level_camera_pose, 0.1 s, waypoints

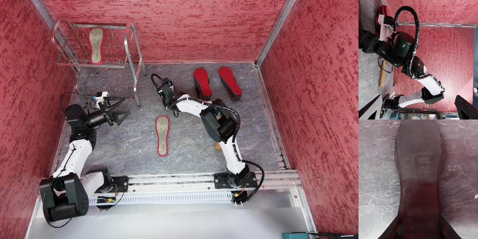R -37 919 577, -9 84 54, 98 -1 17, 50. L -225 690 415, 88 1 48, -1 -100 2, 94. Camera 955, 1 89 46, 100 -1 0
R491730394491584554598499517050 L444673354588501548499400502094

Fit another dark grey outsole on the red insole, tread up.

R488716392482577561598514512034 L444673354588501548500400502095
